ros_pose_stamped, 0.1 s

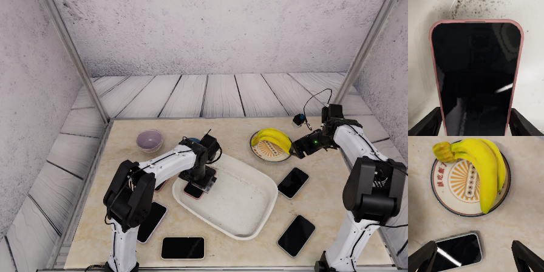R 456 -324 133, 41 26 -87, 52 -86 -1, 87. L 332 85 68, 14 1 -99, -50 -86 -8, 76. Camera -146 37 885, 66 2 -75, 1 -100 -2
right_pose: {position: {x: 0.4565, y: -0.3239, z: 0.1333}, orientation: {x: -0.933, y: -0.258, z: -0.242, w: 0.071}}
right_gripper: {position: 0.0867}
left_pose: {position: {x: 0.3317, y: 0.0849, z: 0.0680}, orientation: {x: -0.963, y: 0.260, z: -0.065, w: 0.023}}
left_gripper: {position: 0.0758}

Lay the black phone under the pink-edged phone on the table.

right_pose: {position: {x: 0.4565, y: -0.3238, z: 0.1332}, orientation: {x: -0.932, y: -0.259, z: -0.242, w: 0.071}}
right_gripper: {position: 0.0872}
left_pose: {position: {x: 0.3219, y: 0.0970, z: 0.1305}, orientation: {x: -0.963, y: 0.254, z: -0.090, w: 0.012}}
left_gripper: {position: 0.0596}
